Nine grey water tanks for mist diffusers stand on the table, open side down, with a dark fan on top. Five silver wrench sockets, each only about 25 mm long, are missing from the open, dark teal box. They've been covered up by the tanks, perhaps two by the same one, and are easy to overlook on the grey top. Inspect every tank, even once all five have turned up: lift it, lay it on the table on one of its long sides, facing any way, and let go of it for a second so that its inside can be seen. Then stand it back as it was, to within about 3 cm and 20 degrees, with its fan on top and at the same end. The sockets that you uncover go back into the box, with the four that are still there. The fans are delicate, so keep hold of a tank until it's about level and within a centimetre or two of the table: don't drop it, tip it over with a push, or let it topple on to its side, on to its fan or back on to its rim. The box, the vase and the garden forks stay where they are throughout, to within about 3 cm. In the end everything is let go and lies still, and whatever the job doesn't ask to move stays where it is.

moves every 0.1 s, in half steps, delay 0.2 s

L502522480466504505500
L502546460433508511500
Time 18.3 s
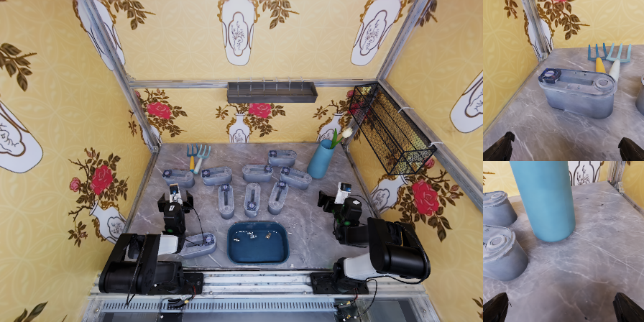C550 R600701371507536593599511488092 L426694367471524593595516526092

L505484453413516517500
L507436449400524522500
L508400443392530523460
L507370433388536523460
L522382403390544521468
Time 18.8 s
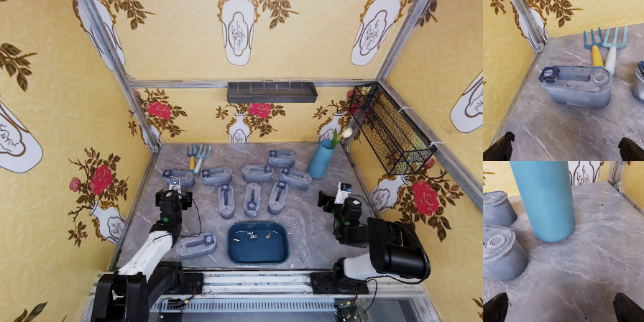C550 R600701371507536593599511488092 L427682366475547585595529512073

L536404376391552519488
L551462348391560517494
L560510333393564513500
L562560335397564510500
L559580349404564506500
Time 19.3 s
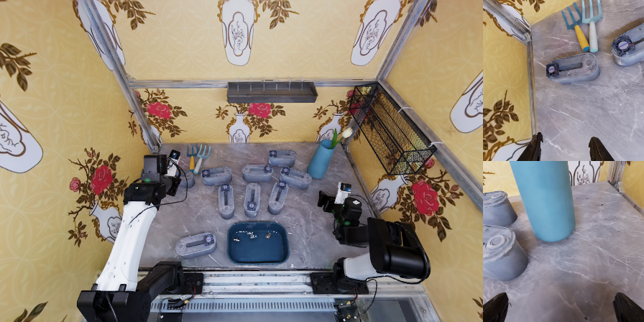C550 R600701371507536593599511488092 L432657356486578561589537473042

L556588362414562503500
L554584374424562500500
L558592378436566500500
L560604375440566500500
L560606377458568502500
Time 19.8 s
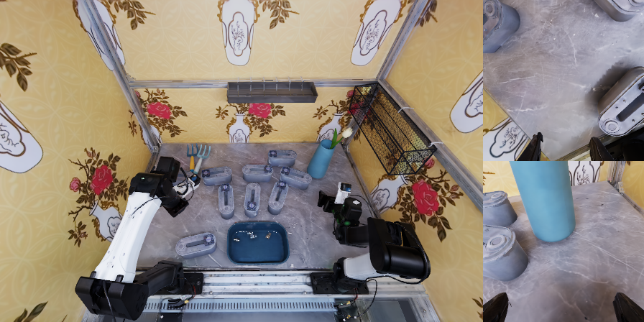C550 R600701371507536593599511488092 L443672334498598518567514427042

L556598382478570500500
L541578407492556499500
L528562437498540496500
L513544467496520498500
L502536480494510501500
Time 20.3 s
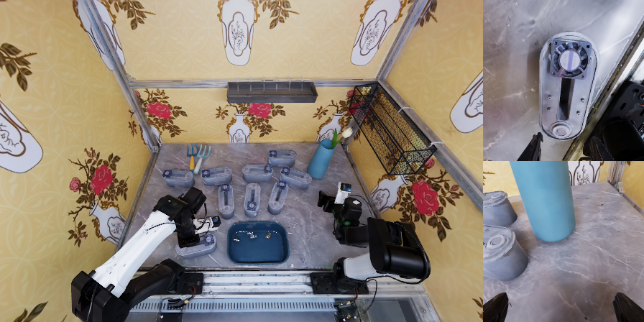C550 R600701371507536593599511488092 L453692313500600501529501404042

L499520486494504501500
L499510488494502501500
L499504488494502501500
L497504486494502501500
L496504484492502501500
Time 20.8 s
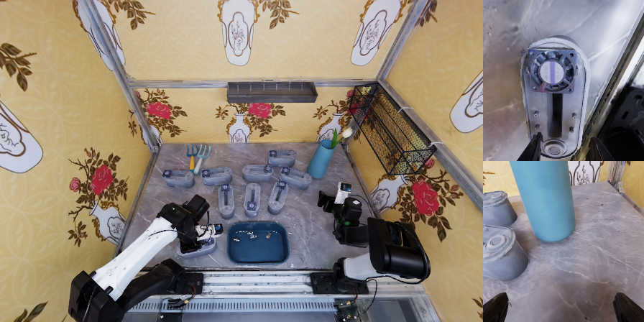C550 R600701371507536593599511488092 L454696312500600502527502404042

L496504482492502503500
L496502484492502503500
L495502486494502503500
L495502490
L495502492
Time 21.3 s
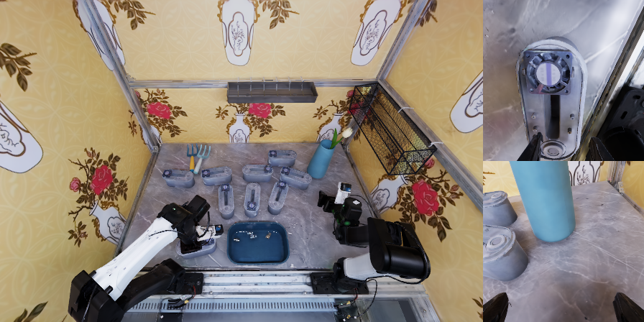C550 R600701371507536593599511488092 L454696311500600500526500403042

L498500496
hold
hold
hold
hold
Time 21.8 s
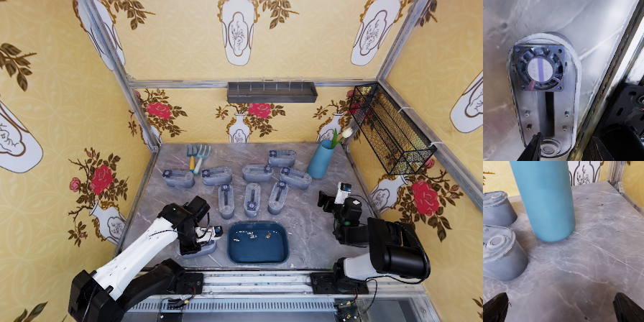C550 R600701371507536593599511488092 L454697310499600498525499403042

L494488521502508500500
L488478539502516498500
L482480560504512498500
L484486576506506497500
L490504555504502498500
L495512535504498498500
L500506522506500497500
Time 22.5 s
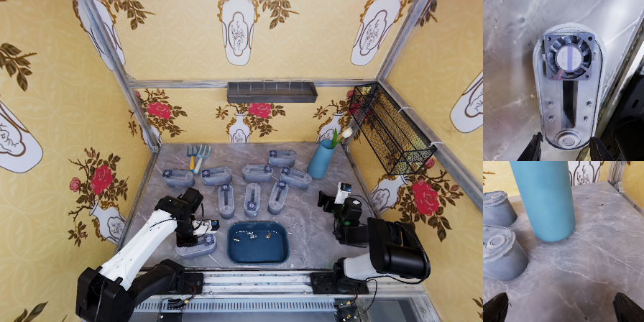C550 R600701371507536593599511488092 L449696317498600495524496403042

L501502514506498497500
L501502510
L501502508
L501502508
L501500508
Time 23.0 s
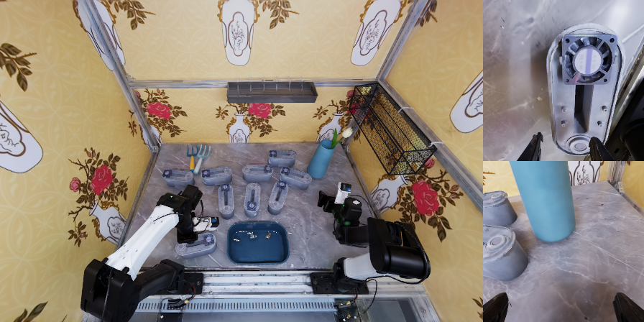C550 R600701371507536593599511488092 L450697319499600497523497403042

L501500506
hold
hold
hold
hold
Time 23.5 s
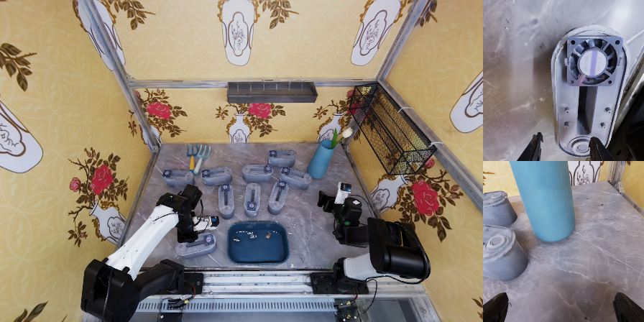C550 R600701371507536593599511488092 L450697320500600498524498403042

hold
L503524506504500500500
L505546514508500497500
L503556514506500497500
L506552516506500497500
L506546518506498499500
L505548514
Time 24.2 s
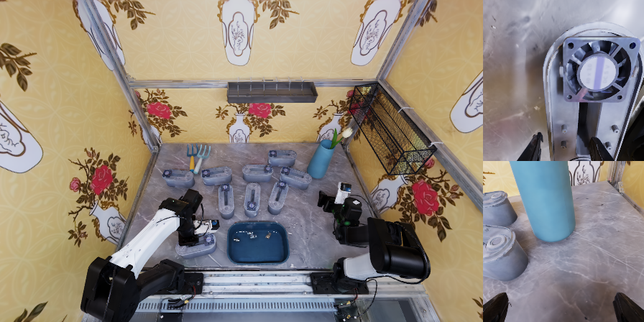C550 R600701371507536593599511488092 L449705320500600499524499403042

L503540506502500500500
L500534500498500502500
L500520500
L500512500
L500504500500500500460
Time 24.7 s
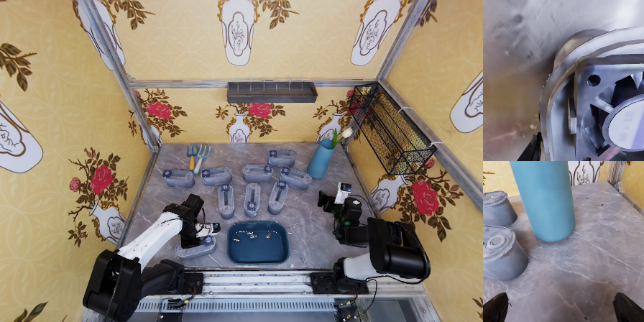C550 R600701371507536593599511488092 L449712320500600499524499403041

L500504498498500502460
L498502498500500502478
L500502500500500502478
L500502502500500502478
L491476487495498507490
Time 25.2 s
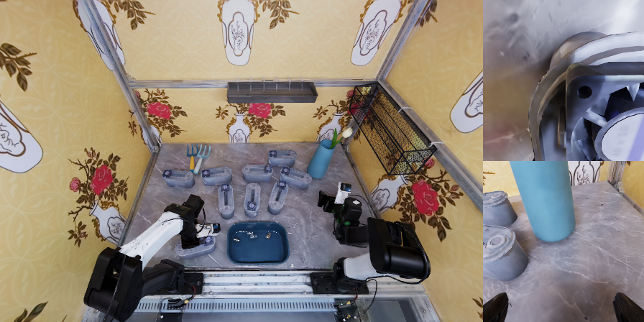C550 R600701371507536593599511488092 L450713319500600498525498403023

L479450474489496511490
L460400486497490528490
L446358503508484543490
L435344531532478557490
L422348542547472568490
L408394545553460569490
L401426556561450564490
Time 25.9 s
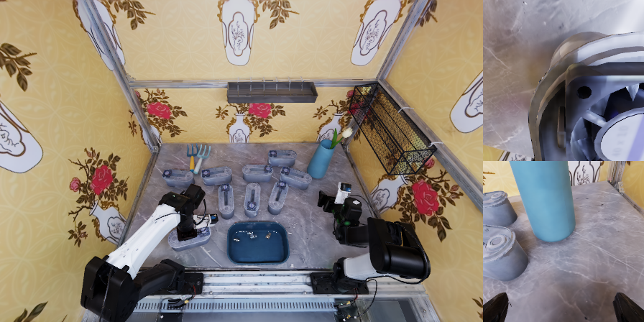C550 R600701371507536593599511488092 L444691324479597509531515406023

L397458559566446560490
L400472560572444557490
L404492560578446556490
L410498563586448554490
L416508563590450553490
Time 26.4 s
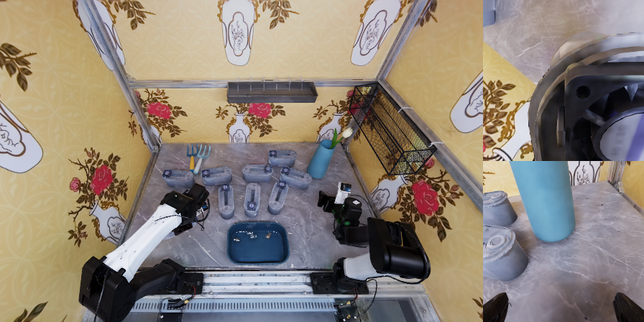C550 R600701371507536593599511488092 L429687332442577527542556429023

L420508564594450551490
L422512560592450553490
L423512558592450553490
L429512551579456550490
L432512545569460547490
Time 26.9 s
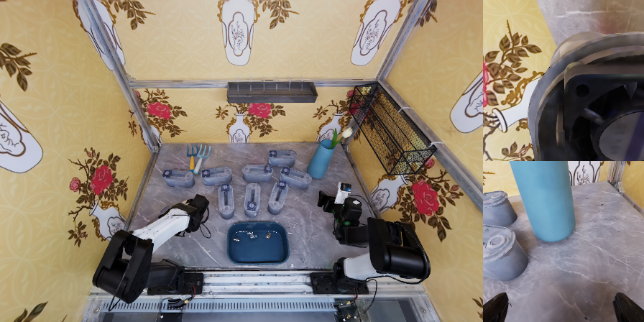C550 R600701371507536593599511488092 L414699339414543528534588467023

L444508538554468539490
L453508533544474534490
L471508527530484523490
L482516522520490514490
L491518513509494507490
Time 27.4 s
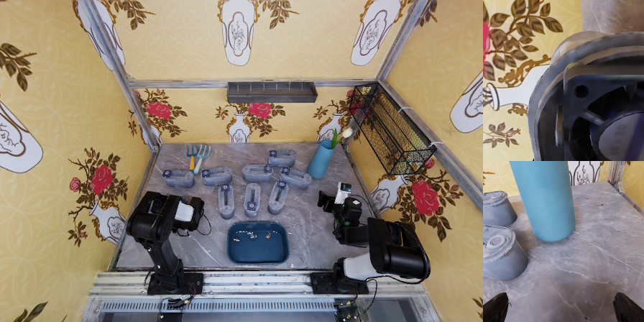C550 R600701371507536593599511488092 L402708343403516516516599496023

L495520507500496502490
L496518504
L496516502497498494490
L496516502497498494517
L496518500497498492517
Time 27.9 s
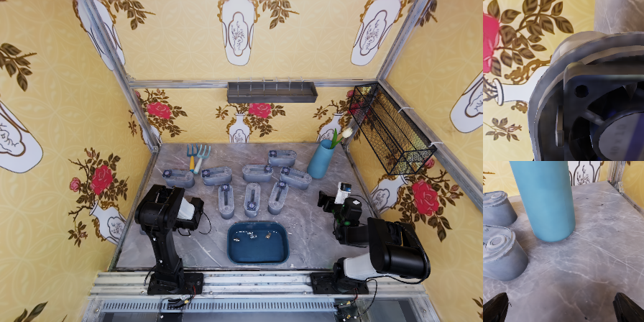C550 R600701371507536593599511488092 L402708344402511515510599499023

L498518500495498492515
L498510498
L498512498496498496500
L498512498
L515508505496508496500
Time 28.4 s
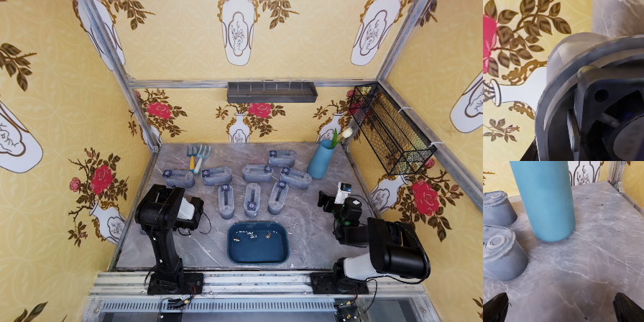C550 R600701371507536593599511488092 L402709345402512515512599499038

L533504509496516496500
L548502513496522496500
L556498516495526494500
L545496511497522494500
L533492507502516498500
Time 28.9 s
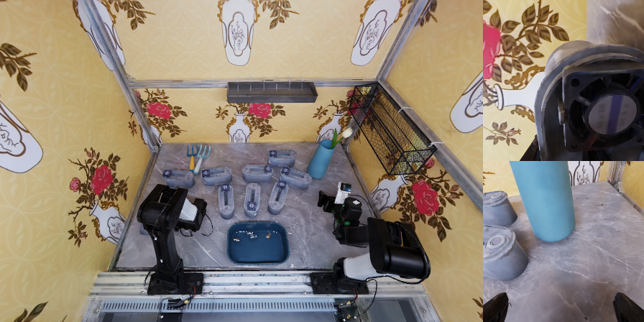C550 R600701371507536593599511488092 L407710346404513524512599496038

L521492504502510500500
L513490507
L506490503
L504488504
L504486504
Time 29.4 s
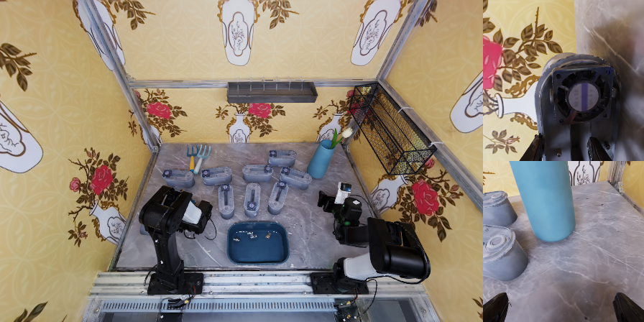C550 R600701371507536593599511488092 L411711347406515529514599494039

L504486504
L504488504
L502488504
L502490502
L500492500
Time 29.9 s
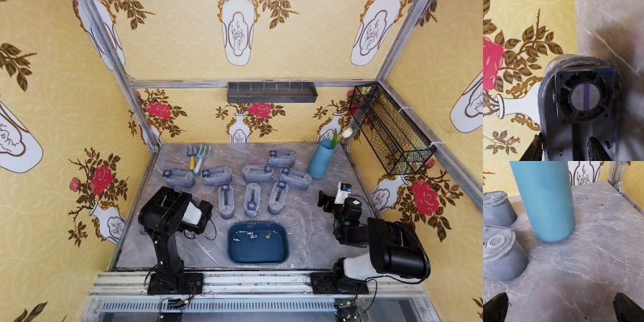C550 R600701371507536593599511488092 L411710347406515530514599494039

L500494500
L498494500
L498494500
L500494500
L500496500
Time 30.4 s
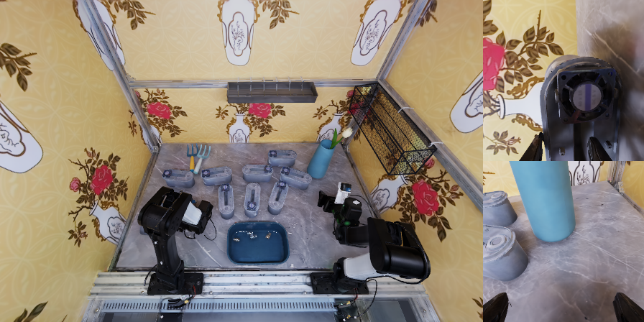C550 R600701371507536593599511488092 L411710347406515531514599495039

hold
hold
hold
hold
L488500497500494498500
